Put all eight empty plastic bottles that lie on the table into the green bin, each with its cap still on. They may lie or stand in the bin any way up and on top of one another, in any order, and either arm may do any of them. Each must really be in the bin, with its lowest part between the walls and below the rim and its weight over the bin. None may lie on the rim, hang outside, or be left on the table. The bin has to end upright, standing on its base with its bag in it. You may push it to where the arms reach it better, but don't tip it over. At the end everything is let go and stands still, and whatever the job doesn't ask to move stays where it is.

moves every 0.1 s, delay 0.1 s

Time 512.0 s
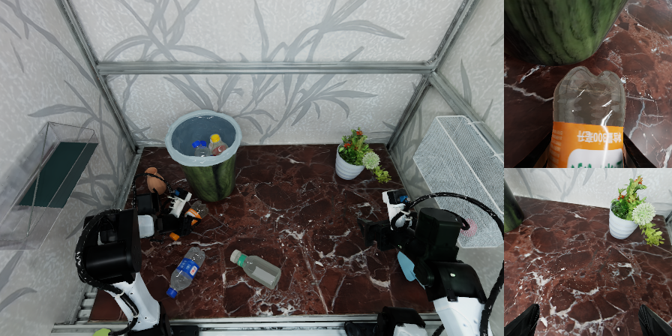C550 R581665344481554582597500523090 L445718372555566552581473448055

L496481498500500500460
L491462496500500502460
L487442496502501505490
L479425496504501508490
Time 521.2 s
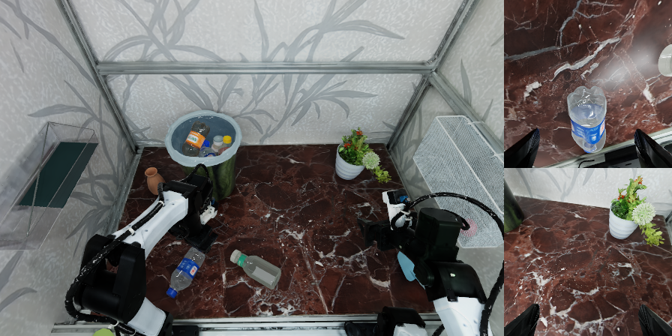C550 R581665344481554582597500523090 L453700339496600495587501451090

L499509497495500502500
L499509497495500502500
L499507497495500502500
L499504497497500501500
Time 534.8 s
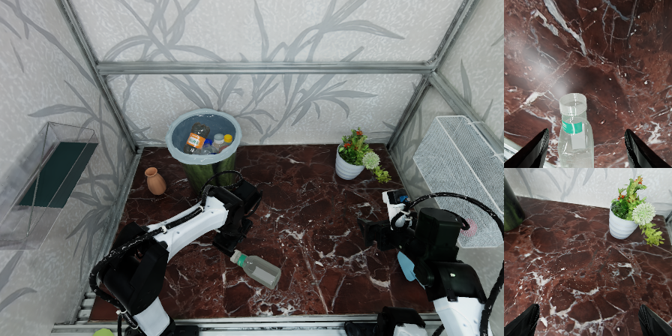C550 R581665344481554582597500523090 L485701341505600506552492585072

L493510485491498504500
L492510485491498505500
L491510485491499505500
L491510485491499505500
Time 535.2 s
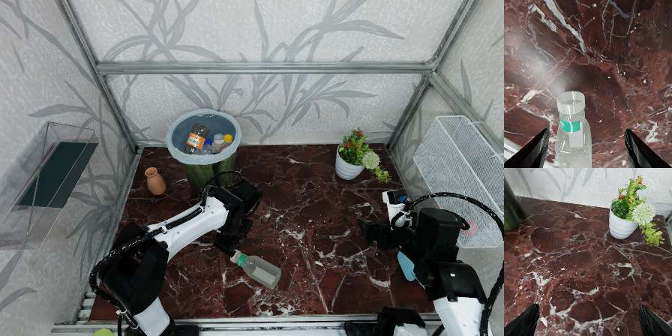C550 R581665344481554582597500523090 L485701341506600506551492586072

L491509485491499505500
L492507487493499504500
L494503491495500503500
L496500495497500502500
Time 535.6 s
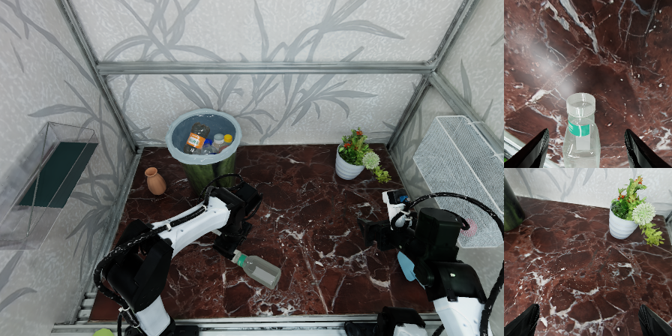C550 R581665344481554582597500523090 L484704338503600500550498587072

L498499498
L500499501
L501499503
L502498503
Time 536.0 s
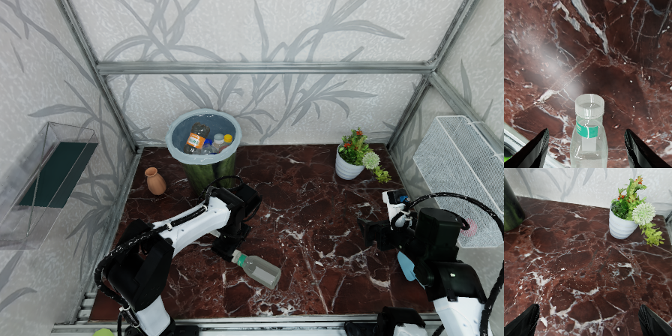C550 R581665344481554582597500523090 L483704336501600497550502587072

L502498503
L502498503
L502498503
L501499502
hold
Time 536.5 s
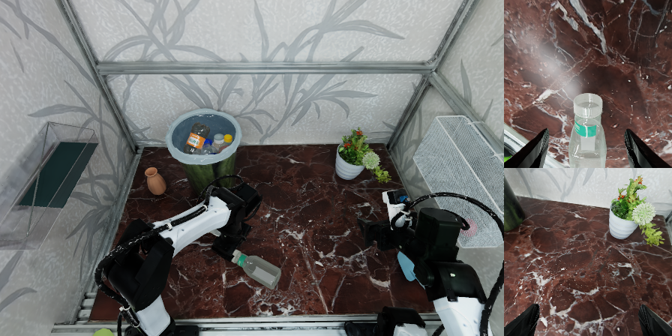C550 R581665344481554582597500523090 L483704337501600498550501587072

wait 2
L500510500499501498500
L501519499498501496500
L502532498497502494500
L502540497497503493500
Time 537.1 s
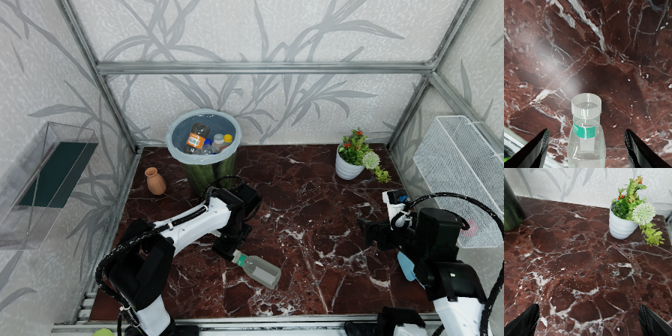C550 R581665344481554582597500523090 L483706336503600497551501586072

L503536500498502494500
L505529503501502495500
L506519505502501496500
L504515504502501497500
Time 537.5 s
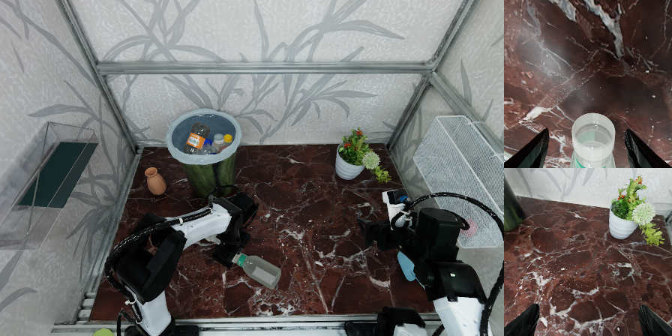C550 R581665344481554582597500523090 L483716335506600493552503586072

L503511502
L501510500
L500508499500501499486
L499506498500501499486
